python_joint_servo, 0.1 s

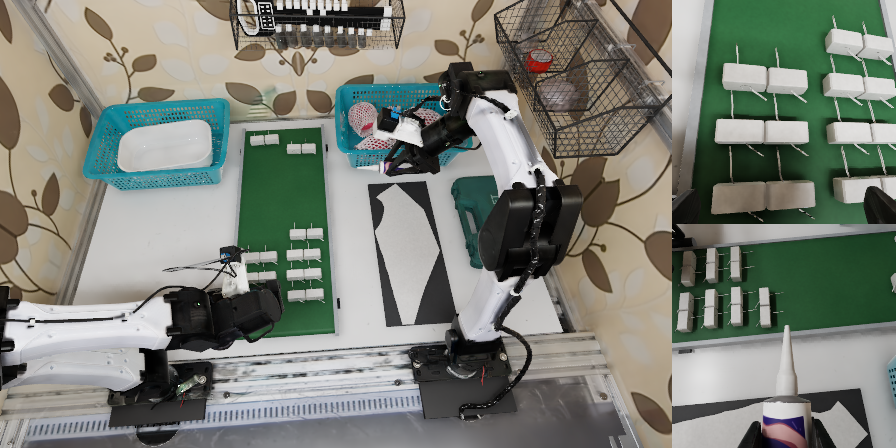R joints 1 101 101 -83 -42 -80, 339 -184 244, 7 68 -73, 99 -11 -1, 25. L joints -77 64 31 -35 -40 -73, 157 109 91, 68 -16 -72, 0 -98 21, 94. Camera -161 -40 851, 52 -3 -85, -7 -100 0
right.servo_j([0.024, 1.770, 1.766, -1.446, -0.731, -1.391])
right.gripper.move(0.025)
left.servo_j([-1.349, 1.120, 0.550, -0.616, -0.690, -1.279])
left.gripper.move(0.094)

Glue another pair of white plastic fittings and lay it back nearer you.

right.gripper.move(0.000)
left.servo_j([-1.173, 1.024, 0.551, -0.443, -0.596, -1.080])
